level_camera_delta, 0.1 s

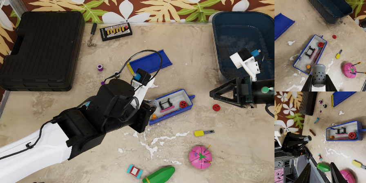R 195 506 256, -84 51 18, 54 81 22, 35. L 15 545 243, 62 63 46, 74 -27 -62, 23. Camera 703, -3 88 48, 100 4 0

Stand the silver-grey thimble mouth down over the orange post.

R533516478497496480499 L499513506477483512493
